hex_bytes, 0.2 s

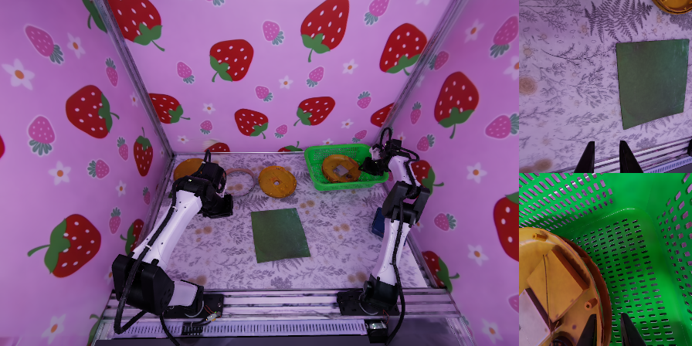R 524 808 702, -21 83 52, 93 34 -15, 20. L -118 688 383, 28 94 19, 96 -29 1, 21. Camera 874, 0 77 64, 100 0 0

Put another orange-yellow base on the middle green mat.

7D9811843803816810C9A800800800800800800C85
